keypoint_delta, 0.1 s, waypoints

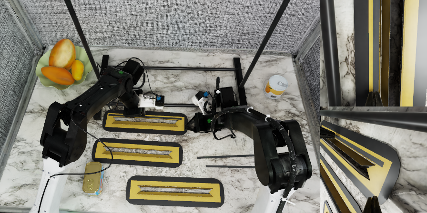R 105 864 412, -70 70 16, 71 66 24, 0. L -66 870 469, 33 94 -2, -5 0 -100, 0. Camera 893, 0 87 50, 100 0 0

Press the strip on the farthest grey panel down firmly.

R497520501502501495502501495 L497513496498500498499500498
